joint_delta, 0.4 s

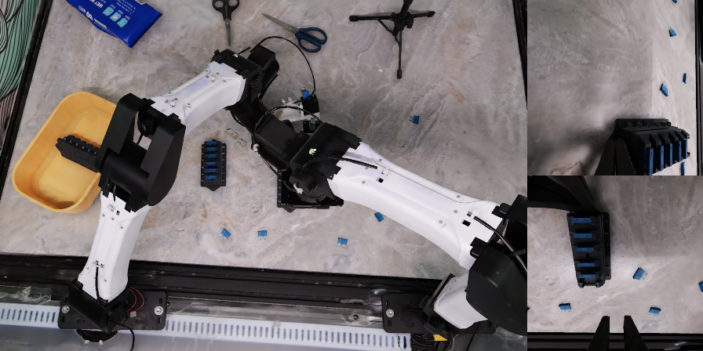R joints 52 98 74 -65 4 53, 203 -64 92, 8 -2 -100, -2 -100 2, 11. L joints -32 139 105 -63 46 44, 306 -31 19, -44 -57 -69, -81 -9 58, 0. Camera -2 -5 845, 31 3 -95, 1 -100 -3

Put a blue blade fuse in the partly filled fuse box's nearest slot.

R480409399586490251524 L501511492508459503501
